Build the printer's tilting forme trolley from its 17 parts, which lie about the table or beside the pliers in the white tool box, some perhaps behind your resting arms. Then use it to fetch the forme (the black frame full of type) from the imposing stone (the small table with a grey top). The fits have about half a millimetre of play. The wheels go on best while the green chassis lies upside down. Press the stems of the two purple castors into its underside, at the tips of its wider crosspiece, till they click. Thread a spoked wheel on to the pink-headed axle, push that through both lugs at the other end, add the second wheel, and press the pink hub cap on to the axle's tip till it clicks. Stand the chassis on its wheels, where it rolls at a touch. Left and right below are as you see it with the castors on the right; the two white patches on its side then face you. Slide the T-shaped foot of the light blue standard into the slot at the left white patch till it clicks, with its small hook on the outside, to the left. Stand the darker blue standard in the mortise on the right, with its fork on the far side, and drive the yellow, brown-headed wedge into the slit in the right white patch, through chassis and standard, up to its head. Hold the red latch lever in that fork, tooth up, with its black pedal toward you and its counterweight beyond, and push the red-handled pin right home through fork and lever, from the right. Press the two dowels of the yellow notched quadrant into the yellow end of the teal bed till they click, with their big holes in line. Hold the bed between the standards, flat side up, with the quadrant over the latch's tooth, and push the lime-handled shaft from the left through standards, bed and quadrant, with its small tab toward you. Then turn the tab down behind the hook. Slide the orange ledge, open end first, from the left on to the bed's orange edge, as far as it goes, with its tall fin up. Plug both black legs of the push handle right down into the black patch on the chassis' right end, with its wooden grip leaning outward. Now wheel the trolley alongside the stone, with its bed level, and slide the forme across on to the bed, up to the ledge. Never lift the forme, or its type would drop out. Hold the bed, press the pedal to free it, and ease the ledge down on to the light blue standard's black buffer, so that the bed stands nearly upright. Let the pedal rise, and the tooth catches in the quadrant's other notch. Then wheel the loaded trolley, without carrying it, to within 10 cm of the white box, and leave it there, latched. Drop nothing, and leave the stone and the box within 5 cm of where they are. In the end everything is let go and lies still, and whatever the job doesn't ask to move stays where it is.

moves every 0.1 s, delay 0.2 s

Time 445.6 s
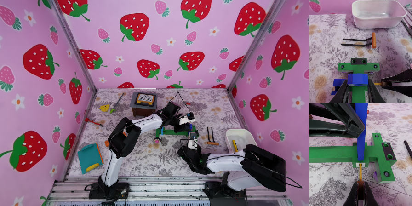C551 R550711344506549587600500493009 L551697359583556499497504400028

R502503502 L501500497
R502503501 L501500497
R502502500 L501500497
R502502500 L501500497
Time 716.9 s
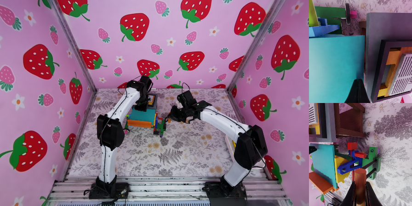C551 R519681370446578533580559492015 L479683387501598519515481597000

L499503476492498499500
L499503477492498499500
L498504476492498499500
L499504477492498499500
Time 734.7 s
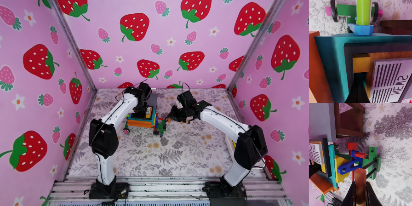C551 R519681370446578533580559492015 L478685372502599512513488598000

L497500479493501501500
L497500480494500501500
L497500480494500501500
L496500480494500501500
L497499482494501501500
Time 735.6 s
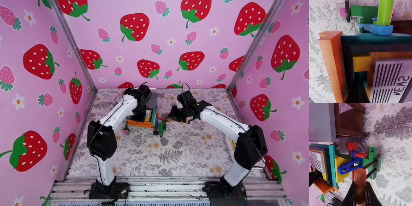C551 R519681370446578533580559492015 L477685366501600506513494599000

hold
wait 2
R500500500500500500525 L500493503500500498500
R500500500500500500525 L499486504499501495500
R500499501500500500521 L499479504498501488500
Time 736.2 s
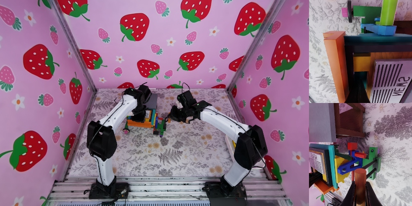C551 R519682370447578533581559491019 L477685366501600505513495599000

R494488508505500503500 L500474505497502482500
R493485509506500504500 L500482506498501485500
R493485509506500504500 L502484504499503482500
R494485510506500504500 L503487502499504479500
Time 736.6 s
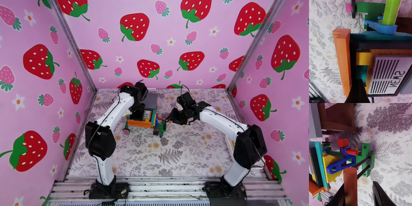C551 R521685368450582529583555488039 L476680365510599501512498599000

R495486509505500504500 L502488500499504475500
R495487507504500503500 L498490500499503474500
R496490505503500503500 L501493500499503474500
R497494502 L504494502500504474500
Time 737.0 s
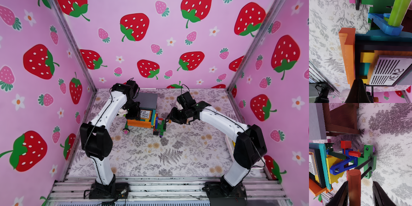C551 R520684369449580531582556489039 L475677363528596495512501599000

R499498500 L505494504502504478500
L504493505503504479500
R501499498 L502493505504504478500
R501499498 L501493505504503480500
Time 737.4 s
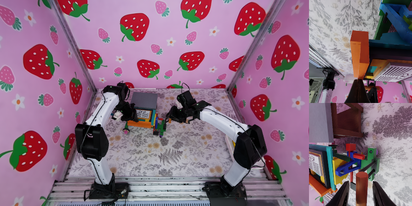C551 R519682370447578533581558491039 L473677360548587489512506599000

R501500498 L502494506505502486500
R501500498 L504493508506502491500
R501500498 L504494508506502494500
R500500498 L502495509506501496500
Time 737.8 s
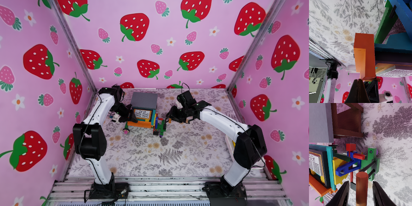C551 R519682370447578533581558491039 L473677359561578487514506599000

R500500498 L501495509506501497500
R500500498 L500496509505500498500
L500497508504500498500
L499498506503500499500
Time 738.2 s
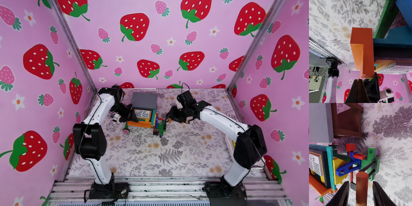C551 R519682370447578533581558491039 L474676360563577487516503599000

L500498504
R501502499 L500498503
R501502499 L500499502
hold
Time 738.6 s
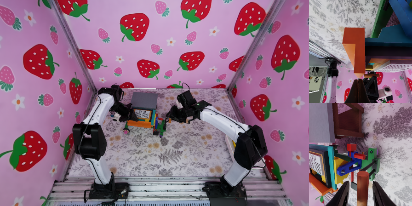C551 R519682370447578533581558491039 L473676361564576489516500599000

hold
hold
R504490497 L500501500500500500534
R508480494 L500501500500500500534
R507469494501498498500 L500501500500500500520
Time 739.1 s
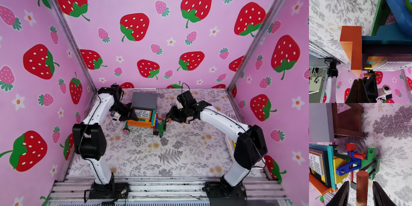C551 R519682370447578533581558491039 L474675361564576490516500599007

R504459495504496497500
R497452497508491494500 L501504499
R494454496511487489500 L502507499
R492463494512484485500 L503510499
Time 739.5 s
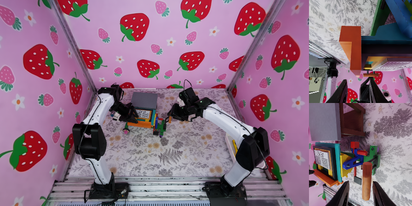C551 R521673369447578533581558492039 L474675362564576490516499599034

R491476492513483482500 L503513497
R492497493511483479500 L503513497
R493509495510483478500 L503512497
R492515498512483478500 L502508498
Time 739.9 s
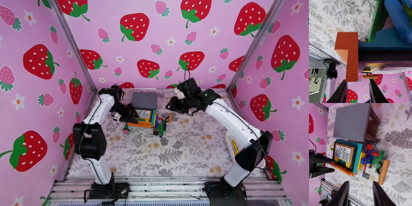C551 R517656367447576538584553513039 L474677362564577491516499599034

R491516500513482479500 L502505498
R489520501515482479500 L502503497
R487523502515482480500 L502503496
R486528503516482480500 L502503496
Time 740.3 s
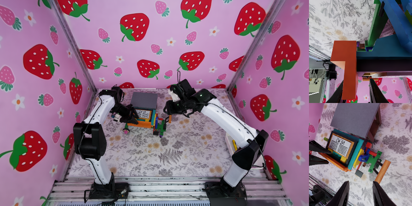C551 R514658364453580538588536532039 L474679362564577491516498599034

R485532504516482480500 L502503495
R485533505516482481500 L502502496
R484530505517482482500 L502501497
R485529505516482482500 L501499498
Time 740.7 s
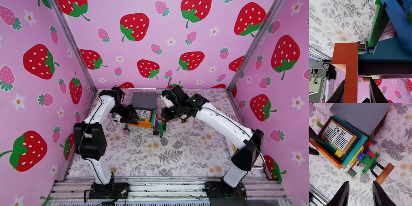C551 R511664361459582540584516552039 L474680362564577491516499599034

R485527504516483483500
R486525504516484484500
R487525504515485484500
R488522503514486485500
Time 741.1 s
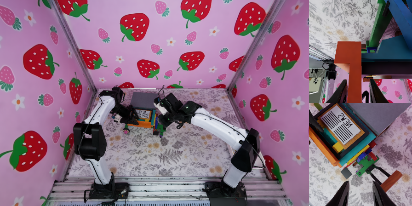C551 R507673359464582544573495568039 L474680362564576491516499599034

R489519504513487487500
R490520503511489488500
R491519502510490488500
R492518502510491488500
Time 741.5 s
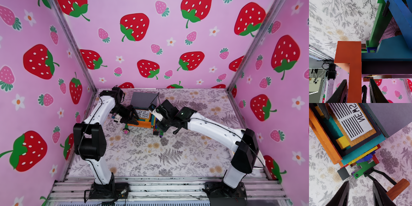C551 R505677358467581548563482576039 L474680362564576491516499599034

R492518501510491488500
R493520501509491488500
R493520500509491488500
R493519500509491489500
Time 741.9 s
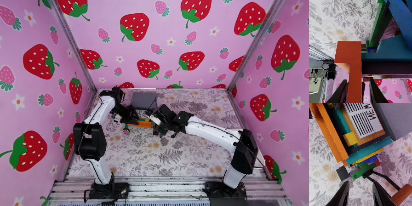C551 R504680356469580551553471579039 L474680362564576491516499599034

R493519499509491489500
R493519499509491488500
R493517499510491488500
R494514501508493491500
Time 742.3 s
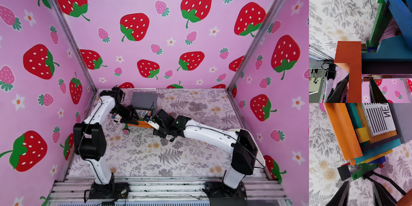C551 R503684354470580553543462582039 L474680362564576491516499599034

R495515501507494491500
R496514502507494491500
R495514500507494491500
R495515499507494491500
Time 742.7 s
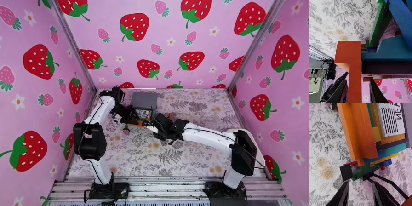C551 R502687353471578556534454582039 L474680362564576491516499599034

R496515498507494491500
R496515499507495491500
R497512501505496492500
R497508503504498494500
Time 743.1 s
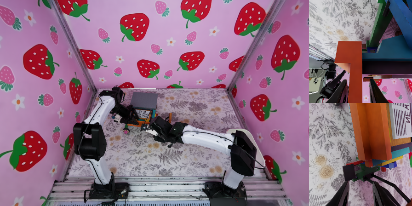C551 R502689351472577557527449582039 L474680361564576491516499599034

R497508504503499496500
R497508504503500496500
R497508503503500496500
R498509503502500496500
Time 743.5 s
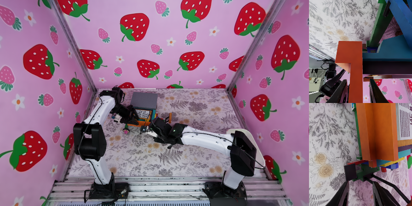C551 R502690351473577558523447581039 L474680361564576491516499599034

R498508502502500497500
R498504502
hold
hold
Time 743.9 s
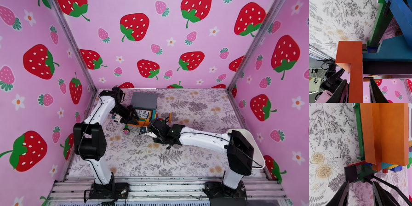C551 R501692352475577559522445581039 L474680361564576491516499599034

hold
hold
hold
R500501499499499500494 L500501501500501500494
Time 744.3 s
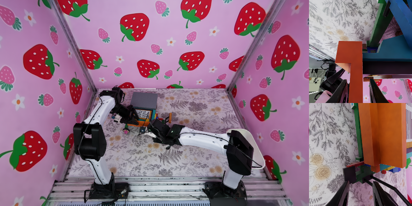C551 R501692352475576560522444580039 L474680361564576491516499599034

R500500499499499500494 L500501501500501500494
R500500499499499500488 L500501501500500500488
R500500499499500500488 L500501501500500500488
R500500499499500500488 L500501501500500500488
R500500499499500500488 L500501501500500500490
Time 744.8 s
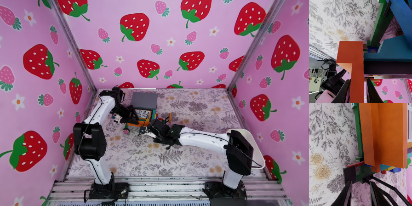C551 R501692352475576560521444580025 L474680361564576490516500599019

R500500499499500500488 L500500501500500500492
R500500499499500500491 L500500501500500500494
R500500499499500500493 L500501501500500500495
R500500499499500500495 L500501501500500500495
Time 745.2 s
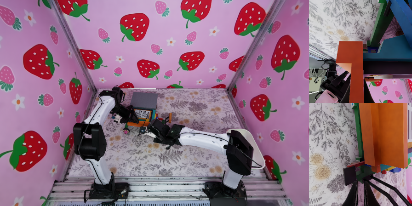C551 R501692352475576560521444580009 L474680361564576490516499599008

L500500501500500500495
L500500501500500500504
L500500501
R499498501
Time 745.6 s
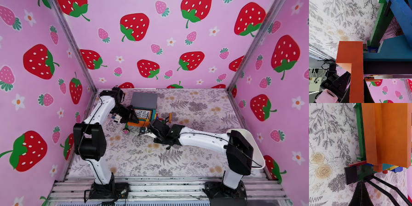C551 R501692352475577559521444580000 L474680361564576490516499599008

R499498501
hold
hold
hold
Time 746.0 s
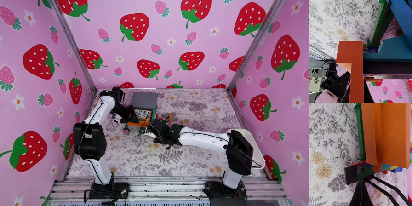C551 R501692352475577559521444581000 L474680361564576490516500599008

hold
R500506500
R499512500
R499517500
R500522500
R502524499
R502523499
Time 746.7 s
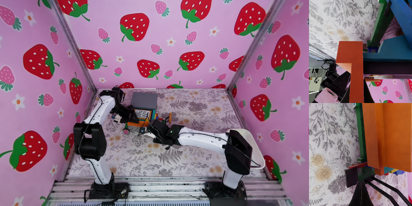C551 R501694352475577559521444580000 L474680361564576490516500599008

R501516500
R501514501
R501514502
R503516502
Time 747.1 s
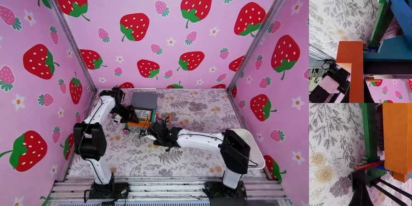C551 R501699352476577559521445581000 L474680361564576490516500599008

R504515501
R504516501
R504516501
R505518501
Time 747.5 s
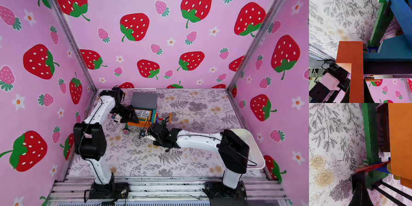C551 R500701352474576560522444580000 L474680361564576490516500599008

R506518500
R506516500
R506513500
R505509500
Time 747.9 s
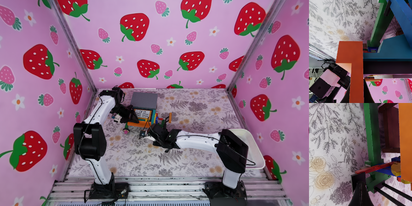C551 R500704352474576559522445580000 L474680361564576490516500599008

R505507500
R505507500
R504506500
R502503501
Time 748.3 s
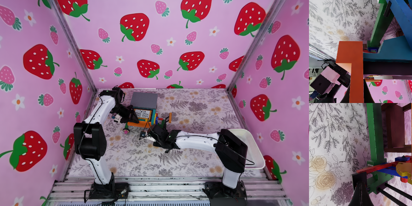C551 R500705352474576559522445581000 L474680361564576490516500599008

hold
hold
hold
hold
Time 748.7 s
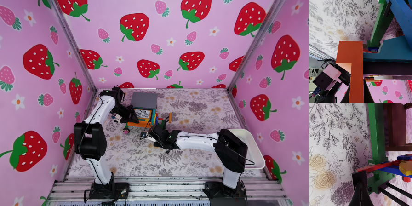C551 R501706352475576559521445580000 L474680361564576490516500599008

R501501500 L500500500502500500500
R501502500 L500501500
R501502500 L499502499505500499500
L499502498507500499500
L499503498509500499500
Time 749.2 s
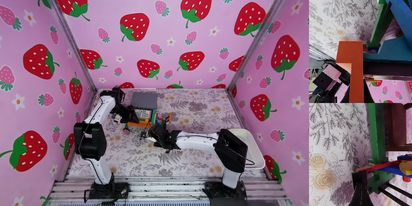C551 R501706352475576559521445580000 L474680361564576490516499599008

L499503498510500498500
L499504498512500498500
L499505498514500498500
L499506498516501498500
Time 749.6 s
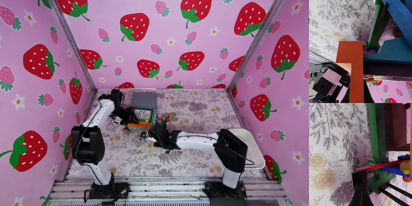C551 R501706352475576559521445581000 L474682360565576498516489598008

L499506498516501497500
L499507498517501497500
L499507499517500497500
L500507500518500497500
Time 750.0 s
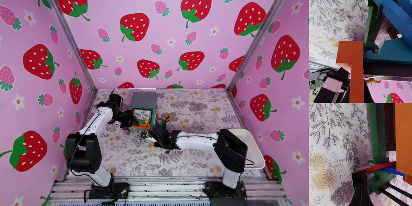C551 R501706352475577559521445581000 L474684359566575509516475595008

L500507500517500497500
L500507501518500497500
L499507502518500497500
L500508502518500497500
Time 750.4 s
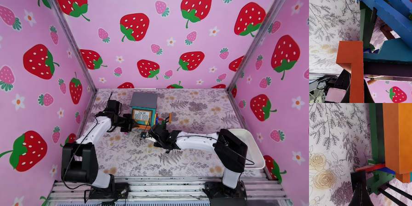C551 R501706352475577559521445581000 L474687359568570522515458589008

L500508503518500497500
L500508503519500497500
L499508504519500497500
L499508504519500497500
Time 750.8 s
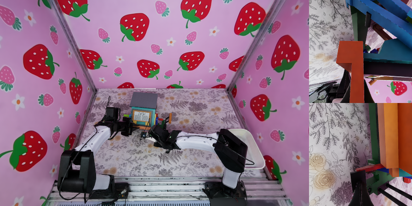C551 R501706352475577559521445581000 L474690359570563534514441580008

L500508504519500497500
L500508504519500497500
L500508504519500497500
L500508504518500497500
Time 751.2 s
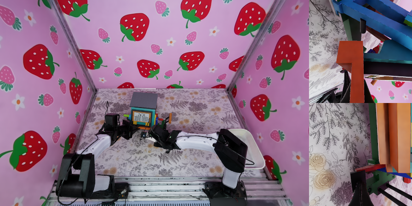C551 R501706352475577559521445581000 L474693359571553546512426567008

L500508505518500497500
L500505504512500498500
L499504504511500498500
L499505504512500498500
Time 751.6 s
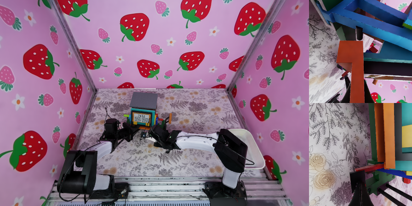C551 R501706352475577559521445581000 L474696360573542554510415552008

L499505504513500498500
L499505503512499498500
L499504502510499498500
L499503502508499498500
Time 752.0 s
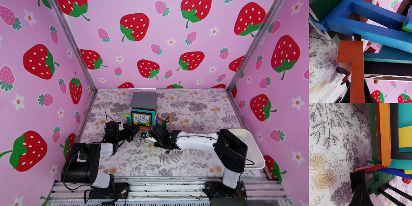C551 R501706352475577559521445581000 L474697361574534558509410542008

L499502502506499499500
L499502501504499499500
L498502501
L498502500
